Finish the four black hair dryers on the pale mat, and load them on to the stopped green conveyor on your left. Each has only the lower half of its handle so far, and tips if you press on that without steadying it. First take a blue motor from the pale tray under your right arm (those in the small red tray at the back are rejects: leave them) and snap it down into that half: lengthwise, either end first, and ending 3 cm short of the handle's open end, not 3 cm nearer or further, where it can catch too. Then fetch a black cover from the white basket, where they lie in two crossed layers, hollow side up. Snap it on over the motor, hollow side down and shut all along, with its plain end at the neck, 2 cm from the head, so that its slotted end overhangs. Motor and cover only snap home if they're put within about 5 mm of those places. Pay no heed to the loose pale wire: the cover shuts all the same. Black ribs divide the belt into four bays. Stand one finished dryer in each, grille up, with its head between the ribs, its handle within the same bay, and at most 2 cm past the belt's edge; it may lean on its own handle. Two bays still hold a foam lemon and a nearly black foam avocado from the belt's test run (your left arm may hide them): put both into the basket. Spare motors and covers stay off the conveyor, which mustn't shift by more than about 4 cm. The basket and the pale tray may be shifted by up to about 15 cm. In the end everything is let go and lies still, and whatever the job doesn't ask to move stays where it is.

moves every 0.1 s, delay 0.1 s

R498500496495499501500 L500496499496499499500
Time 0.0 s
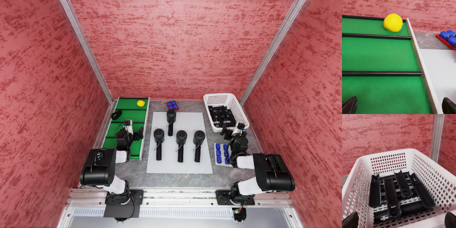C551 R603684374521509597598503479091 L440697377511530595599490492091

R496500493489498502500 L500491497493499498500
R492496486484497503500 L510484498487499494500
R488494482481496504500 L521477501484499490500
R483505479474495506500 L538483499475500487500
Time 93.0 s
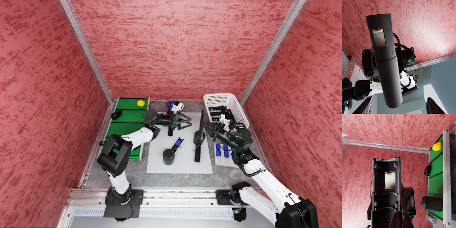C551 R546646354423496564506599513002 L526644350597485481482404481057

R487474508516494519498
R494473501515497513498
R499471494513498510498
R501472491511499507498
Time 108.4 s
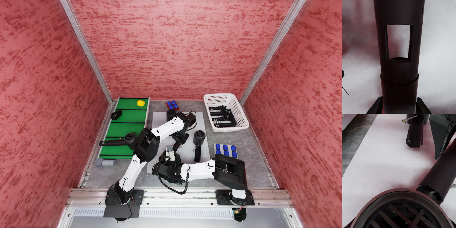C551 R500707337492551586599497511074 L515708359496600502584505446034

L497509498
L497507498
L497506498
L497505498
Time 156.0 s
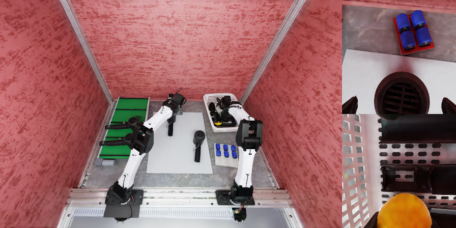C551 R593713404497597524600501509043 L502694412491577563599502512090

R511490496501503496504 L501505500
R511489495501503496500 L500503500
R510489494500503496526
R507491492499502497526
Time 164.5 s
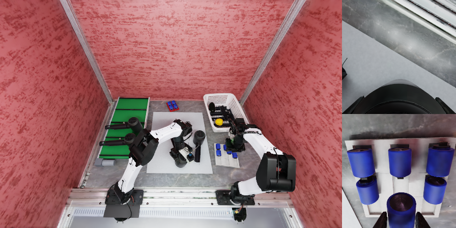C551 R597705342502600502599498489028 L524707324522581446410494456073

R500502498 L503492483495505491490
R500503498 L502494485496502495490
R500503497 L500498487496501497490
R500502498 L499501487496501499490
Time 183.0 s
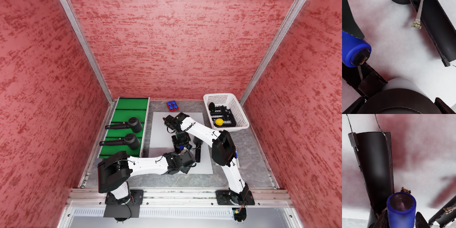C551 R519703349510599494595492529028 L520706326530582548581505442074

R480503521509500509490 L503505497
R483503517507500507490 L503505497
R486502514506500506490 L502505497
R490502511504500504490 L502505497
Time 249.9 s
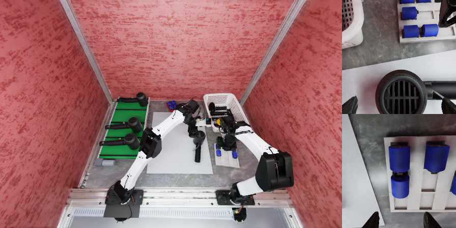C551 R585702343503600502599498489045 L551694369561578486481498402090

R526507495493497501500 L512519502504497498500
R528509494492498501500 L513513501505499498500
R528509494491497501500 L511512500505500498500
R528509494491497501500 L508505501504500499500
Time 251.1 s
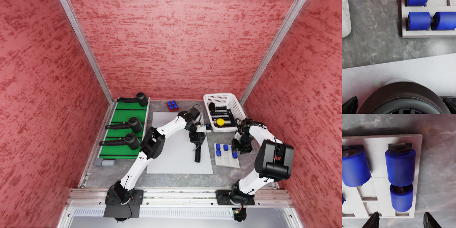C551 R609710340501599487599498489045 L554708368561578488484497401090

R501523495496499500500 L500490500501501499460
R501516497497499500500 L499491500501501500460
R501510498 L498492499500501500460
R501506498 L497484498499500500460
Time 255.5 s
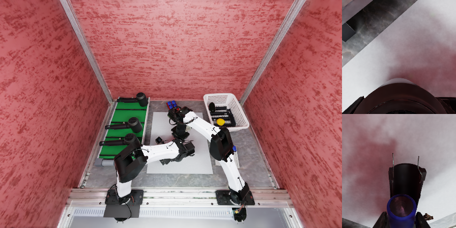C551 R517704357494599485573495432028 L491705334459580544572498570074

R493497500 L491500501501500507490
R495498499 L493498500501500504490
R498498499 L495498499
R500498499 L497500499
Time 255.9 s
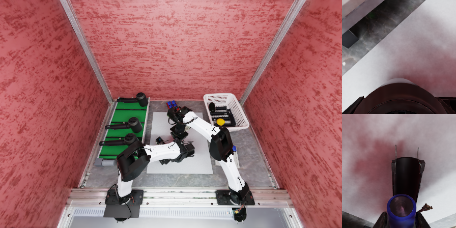C551 R515703358491599487572497431028 L489705335455576546572501569074

R501498500 L498501499
hold
hold
R501498500
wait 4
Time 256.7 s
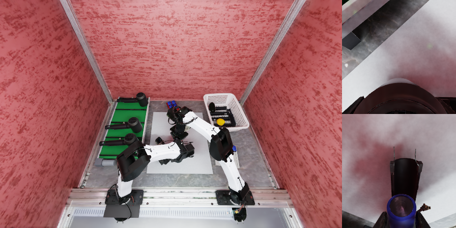C551 R515703358491599487572497431028 L489705335454576546572502569074

hold
R503501499500502501490 L501503500
R504503498500504502490 L501506500
R504508498500503502490 L501507500499500500490
R502509501501503503490 L501508500
R499512504501502503490 L503505501
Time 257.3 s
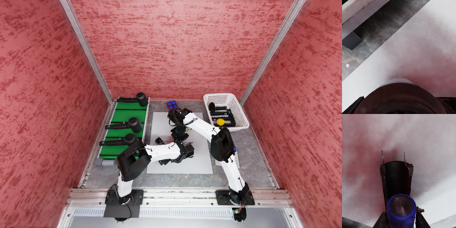C551 R516706356491598485572496430028 L488707334453576545572504569074

R499515505501502502490 L503503501
R499517504 L503502501
R501521502499502500490 L503502501
R502516501 L503502501
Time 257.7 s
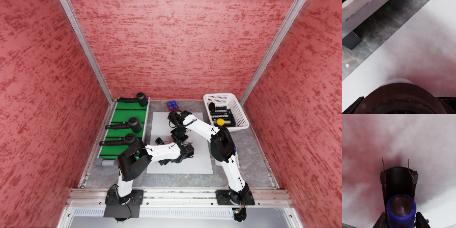C551 R515711357488598486571499430028 L488707334453576545572504569074

R504511499 L503502501
R504511499 L503502501
R504511499 L503502501
R504511499 L503501501
R504511500499501499490 L503501501
R503510499 L503501501
R503509499 L503501501
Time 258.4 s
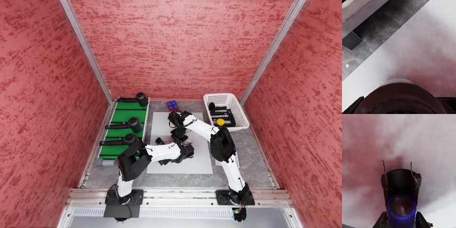C551 R515711357488598486570499428028 L488707334453576545572504569074

R503506498499499498490 L503501500
R504504498498499497490 L502501499
R504494497499499498517 L504491501501500498518
R504484498499499498517 L506481503502500496518
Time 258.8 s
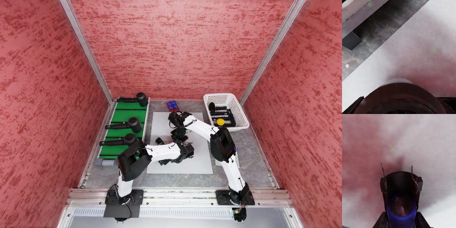C551 R515712357487598486570499428029 L488707335453576545572504569074

R505474496499498498516 L504482501501499497516
R503464499 L498483498500499500500
R504460506503495499500 L495477494
R507459512504492498500 L494469491498499502500
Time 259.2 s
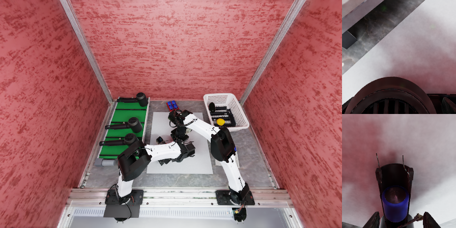C551 R516706356490598484571496430044 L490705336454576546572501569090

R520463531509487497500 L498456488497500501500
R536471547511484496500 L500448485497500501500
R553476556513481494500 L504448482494500497500
R560477559515479493500 L506452479491500494500
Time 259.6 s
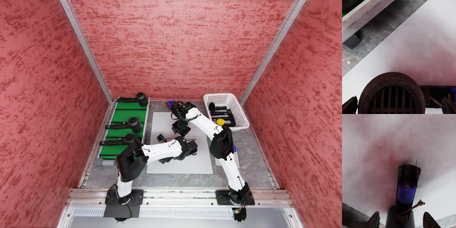C551 R520697366491599492578502438044 L493696335456577546572499569090

R563476554516476492500 L511463480484500483500
R562474550516474491500 L517471482479501472500
R563475548516474489500 L524480483475505463500
R566476549517474488500 L532486485475508458500
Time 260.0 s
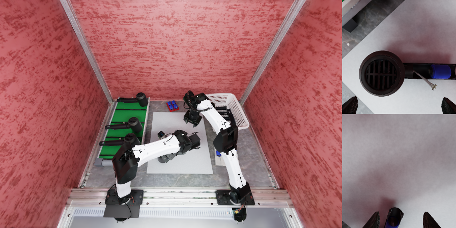C551 R543691386499600506590504456044 L499686332477592533570492571090

R569479547516475486477 L545486490480514453500
R571479547516476485477 L555487491484519451500
R572481546515476484487 L560482498490524449500
R573485545513477482500 L564474504496526447500
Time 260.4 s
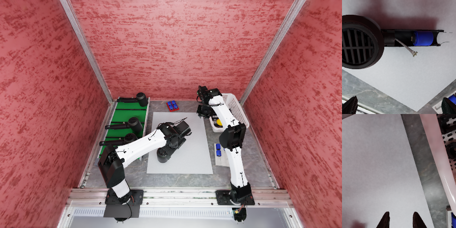C551 R563689397509599515596496473022 L508685332516597518569476569090

R574492542511477481500 L561468510504529446466
R575498541509478480500 L558462513510531446466
R575505539507480480500 L551462514515533447482
R574509538506482480500 L546462515519533448500
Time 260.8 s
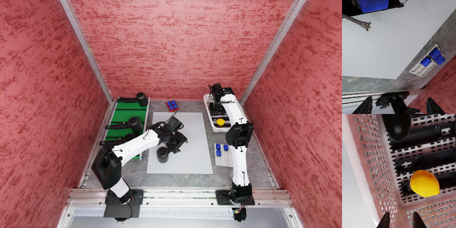C551 R590690407523595523597478493022 L522685338565576507562443553057

R570517534504484481500 L536463514525534450500
R565523531503487483500 L528465512529535451500
R546523525503490488500 L516473510532535455500
R529520521504493492500 L507477508535534457500
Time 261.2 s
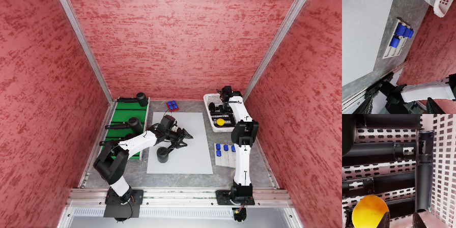C551 R611701413534591523593464505022 L529685346591542497541413527057

R512505518506496495500 L499482504533529464500
R502492518508497498500 L495486501530525470500
R499486518508498499500 L496483496524519478500
R499486515508499499500 L498481493518513485500
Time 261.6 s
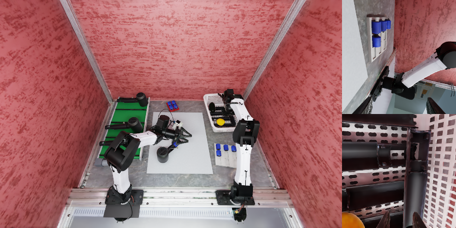C551 R615705414536590523592461509022 L529687351597520486521402504057

R499486514507500499500 L499482491512509490500
R499486513507500499500 L499485491509507493500
R499486512507500499500 L499489492506506495500
R499486512507500499500 L498491493505505496500
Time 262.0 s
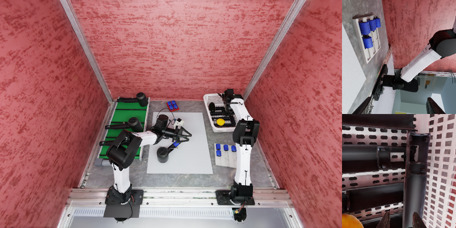C551 R615705414536590524592461509022 L529684350597514481512401493057

R499487511506500499500 L498493495504504497500
R499488509505500500500 L499495496502502498500
R498491506504500500500 L499496498
R498498502 L499497500
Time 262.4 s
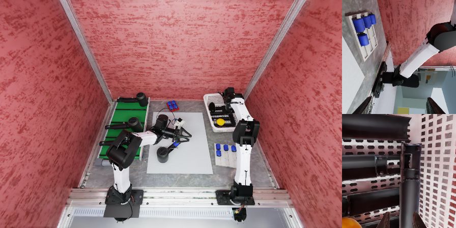C551 R615701417537588529591460507022 L529684349597512478510401490057

R498501499 L500497501
R499501498 L500497501
R499501497 L500497501
R500500497 L500497501
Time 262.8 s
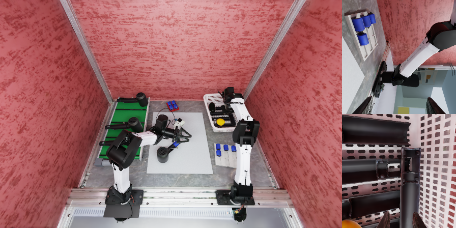C551 R614702418536588530591460507022 L529684349597511478509401490057

R500499498 L500497501
R500498499 L500497501
R500497499 L500498501
R500497499
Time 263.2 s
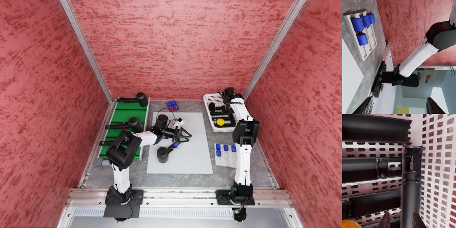C551 R614702417536588529591460507022 L529683349597511478509401490057

R500497499
R500497500
R500497500
R500496500
R502500502
R504504503501501500500
R506510505501502500500
R508515507501503500500
R510521507
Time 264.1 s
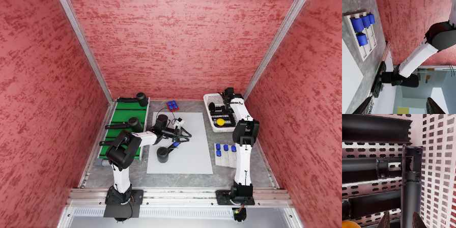C551 R615702418536588530591460507022 L529683349597511478509401490057

R511528508
R511535508
R513543506497501500500
R513544504496501501500
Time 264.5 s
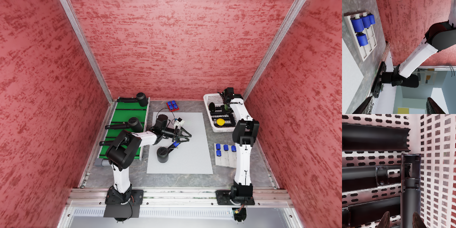C551 R615705420537587532591460505022 L529683349597511478509401490057

R513541503496501501500
R510533503497501501500
R507526502
R505523501
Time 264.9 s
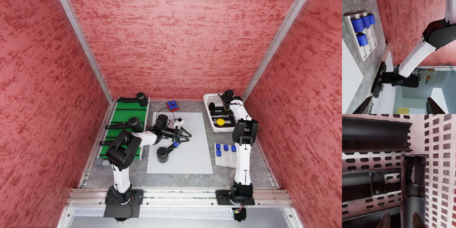C551 R617709421537587531591460504022 L529683349597511478509401490057

R505523500497500501500
R505523499496500501500
R505523499496500501500
R504521498496500501478
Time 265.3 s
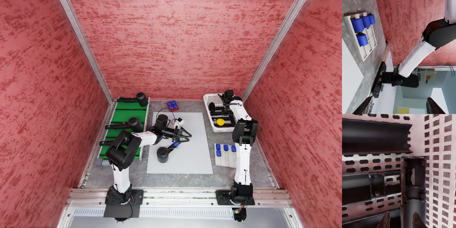C551 R618712421537588530591460504022 L529683349597511478509401490057

R503512500498500500478
R501501500500500500492
R499501497
R497487496
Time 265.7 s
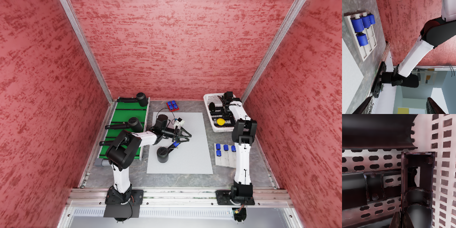C551 R619714421538588529591459505002 L529683349597511478509401490057

R495474495
R493464494500500501498
R492456495502500501498
R493468494
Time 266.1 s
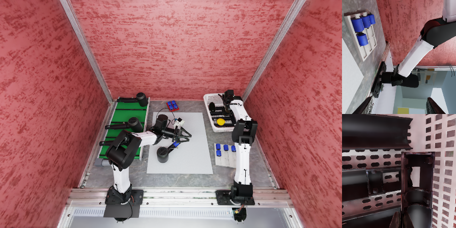C551 R618709421537588529591460505002 L529683349597511478510401490057

R496476494499500500498
R497478496
R497480499
R497490497
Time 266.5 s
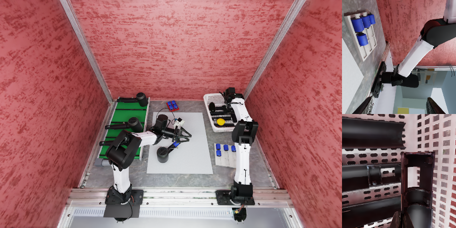C551 R618704420537588529591460505002 L529683349597511478510401490057

R497494496
R497493498
R498493501
R498494502
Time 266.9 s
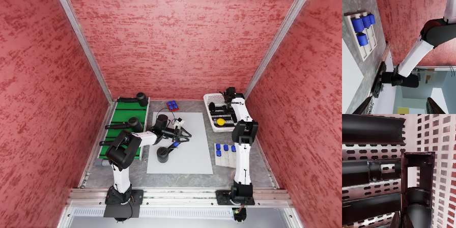C551 R618704419537589527592460506002 L529683349597511478510401490057

R498495502
R498498501
hold
hold
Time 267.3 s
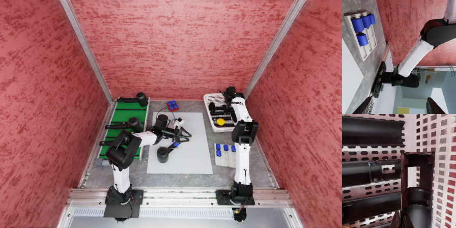C551 R617703419537589528592460506002 L529683349597511478510401490057

hold
hold
hold
hold
R501498501
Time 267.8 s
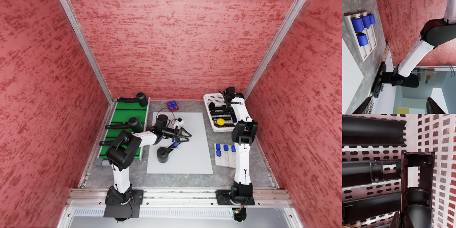C551 R617703419537589527592460506002 L529683349597511478510401490057

R501497501
R501496501
R488481501509503506499
R474465502517506513499
R459446491523508519499
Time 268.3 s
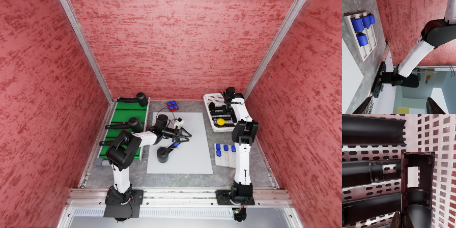C551 R616703417535589527593462502002 L529683349597511478509401490057

R448428487528509524499
R442427477529509528499
R441433473528509530499
R441448466525508534499
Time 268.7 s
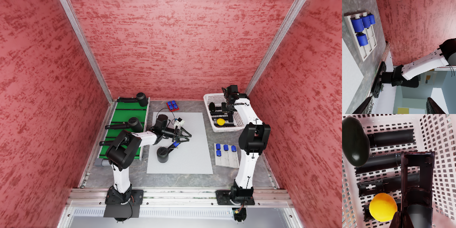C551 R601680406520586548598484487002 L529683349597511478509401490057

R440457463524507536499
R438464459522505540499
R436464458522504543499
R433466459522501548499
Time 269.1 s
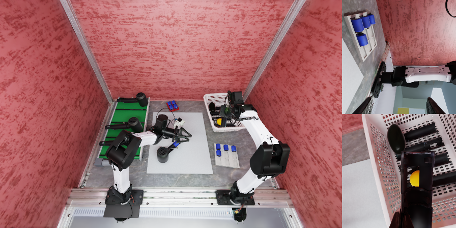C551 R585670388498577563596520479002 L529683349597511478509401490057

R430468458521498551499
R428475459517493555499
R426479460515489557499
R429490461510485555499
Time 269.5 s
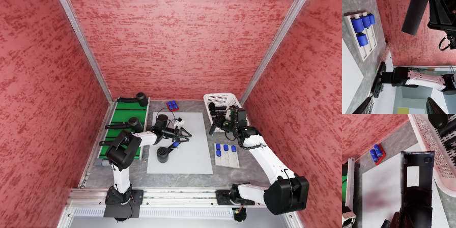C551 R569667372469560574579560485002 L529683349597511478509401490057

R431499460506481552499
R444504466502482543499
R455505470500483534499
R471491484503488523499
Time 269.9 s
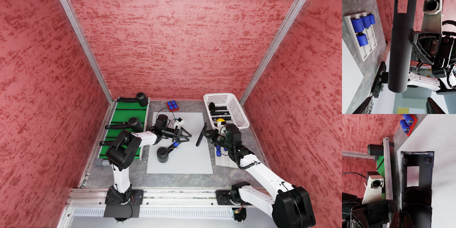C551 R550679356435539566543590490002 L529683349597511478509401490057

R482481494505492515499
R489479501507495509499
R492485501505496505499
R494491500504496503499
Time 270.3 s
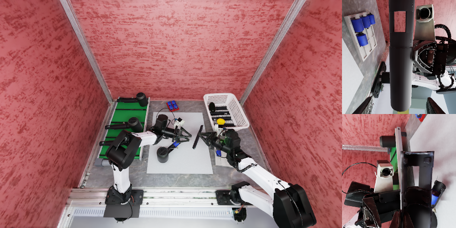C551 R547677355429530564533594493002 L529683349597511478509401490057

R494494499503496502499
R495496499502496501499
R497498499
R498499500
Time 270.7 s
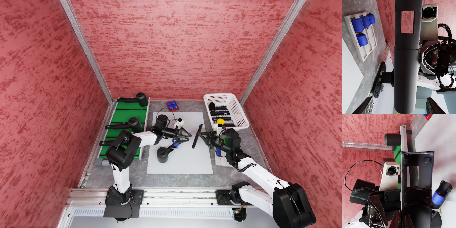C551 R546675355427527562531595496002 L529683349597511478509401490057

hold
hold
R501498501
R501498501
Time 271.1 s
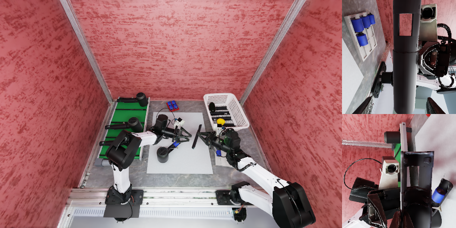C551 R546675355426527562531595496002 L529683349597511478509401490057

R501498501
R501498501
R501498501
R501498501
R501498501
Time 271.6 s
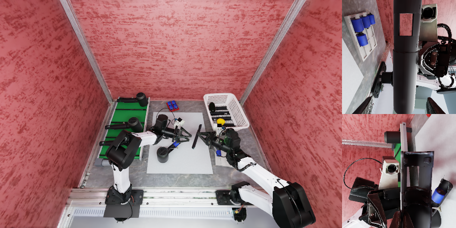C551 R546675355426527562531595497002 L529683349597511478509401490057

hold
hold
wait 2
L502497500500500498500
L504494500499500495500
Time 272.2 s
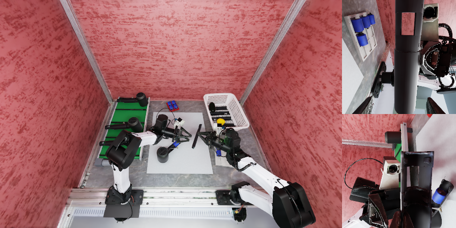C551 R546675355426527562531595497002 L529683349597511478509401490057

L506494499499500493500
L507498497498500492500
L507507497495500493500
L508512497494499494500
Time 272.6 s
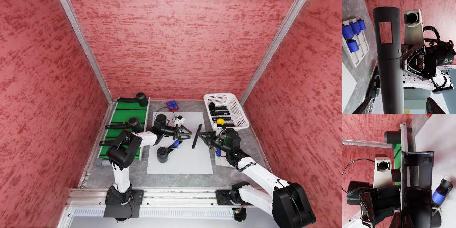C551 R546675355426527562531595497002 L530679351598503480501401488057

L510510496494499495500
L512508496495499495500
L517506495496499497500
L521507495497499498500
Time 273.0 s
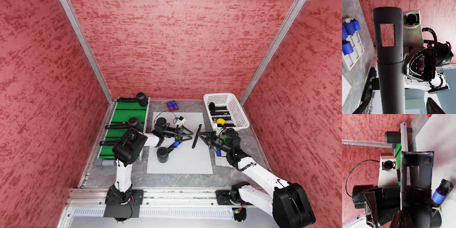C551 R546675355426527562531595497002 L533679350598498479496400491057

L522506495
L520504497499500499500
L513506499
L508509500
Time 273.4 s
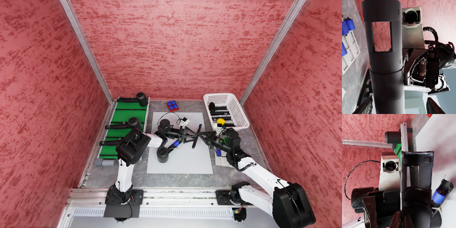C551 R546674355426526562531595497002 L538679349598497478495401491057

L506509499
L505509499497499501500
L505510498497499501500
L505510498497499501500
L504509498
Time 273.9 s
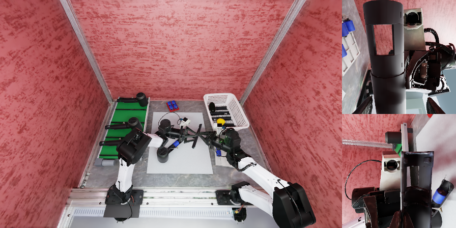C551 R546674355426526562531595497002 L539679348598497479495401491057

L501507499
L499504500499500501460
L498503499499500500460
R500503500 L497503498500501500462
